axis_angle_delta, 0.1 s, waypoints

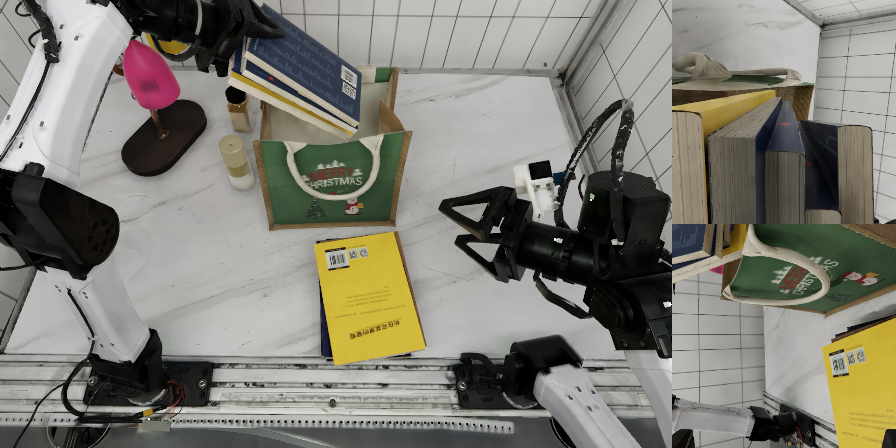R 164 -163 253, 50 77 -39, -4 -43 -90, 92. L 411 103 336, 34 -73 -59, 7 -61 79, 53. Camera -118 0 752, 49 0 -87, 1 -100 0

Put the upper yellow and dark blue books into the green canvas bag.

right position: -1.0 0.2 -5.4; rotation: 0.01 0.14 0.99 10.7; gripper: 9.2
left position: 1.5 -0.1 0.4; rotation: 0.43 -0.88 -0.17 1.4; gripper: 3.2
